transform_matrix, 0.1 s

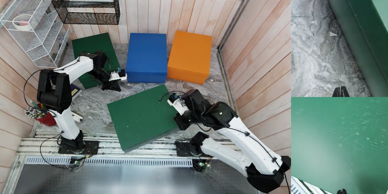R 102 -180 167, 25 42 -87, 67 -73 -15, 0. L 299 114 101, -18 -62 -76, -97 0 22, 0. Camera -174 -43 860, 49 1 -87, 2 -100 0
right matrix: 0.698 0.671 0.249 0.102 0.549 -0.725 0.416 -0.180 0.460 -0.154 -0.875 0.167; gripper: 0.000
left matrix: 0.137 -0.975 -0.176 0.299 -0.782 0.003 -0.623 0.114 0.608 0.223 -0.762 0.101; gripper: 0.000

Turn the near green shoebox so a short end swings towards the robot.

right matrix: 0.696 0.673 0.249 0.102 0.551 -0.724 0.416 -0.180 0.460 -0.152 -0.875 0.167
left matrix: 0.139 -0.973 -0.182 0.298 -0.784 0.004 -0.620 0.115 0.604 0.230 -0.763 0.098
